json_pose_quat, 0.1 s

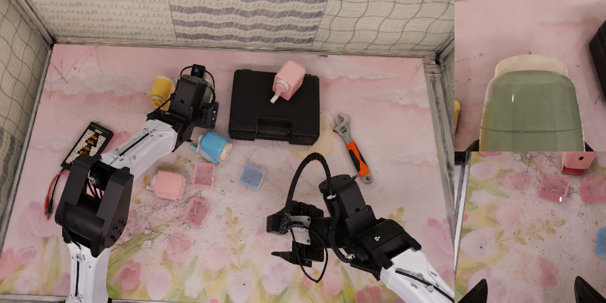R 187 -82 138, 3 69 -72, 100 -4 0, 75. L 533 119 41, 64 -9 -76, -17 -99 -2, 76. Camera 77 22 911, 35 1 -94, 5 -100 0
{"right": {"position": [0.187, -0.082, 0.138], "rotation": [0.260, -0.670, -0.641, -0.269], "gripper": 0.075}, "left": {"position": [0.533, 0.119, 0.041], "rotation": [0.019, 0.935, -0.085, 0.344], "gripper": 0.076}}

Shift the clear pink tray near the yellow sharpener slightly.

{"right": {"rotation": [0.260, -0.671, -0.641, -0.268], "gripper": 0.076}, "left": {"position": [0.534, 0.118, 0.077], "rotation": [0.021, 0.933, -0.084, 0.349]}}
